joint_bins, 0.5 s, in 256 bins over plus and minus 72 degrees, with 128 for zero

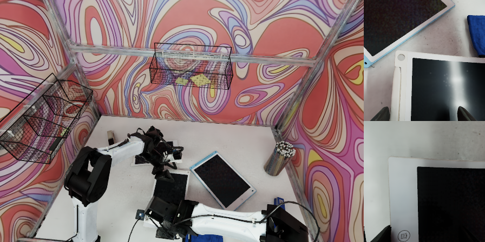R joints 74 97 64 -36 9 -17, 132 52 87, 25 32 -91, 97 -6 25, 69. L joints -23 116 84 -50 45 63, 323 40 92, -19 -69 -70, -98 6 20, 68. Camera -86 -20 856, 70 4 -71, 8 -100 2

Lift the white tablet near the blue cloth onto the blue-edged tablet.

92 108 114 128 111 73 193 116 141 149 152 123 88 189
